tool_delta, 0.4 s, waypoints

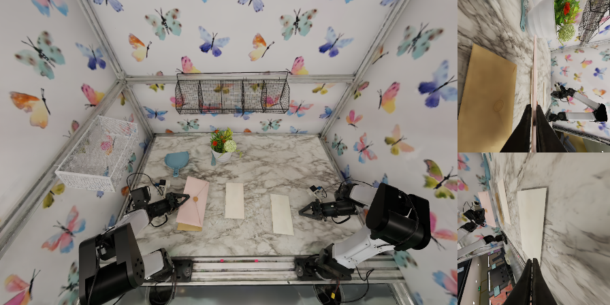R 331 745 259, -81 58 8, 58 82 -6, 0. L -193 699 310, 76 36 54, 42 -91 1, 5. Camera 796, 0 77 63, 100 0 0

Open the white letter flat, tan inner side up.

R500500500 L512461491499496502495
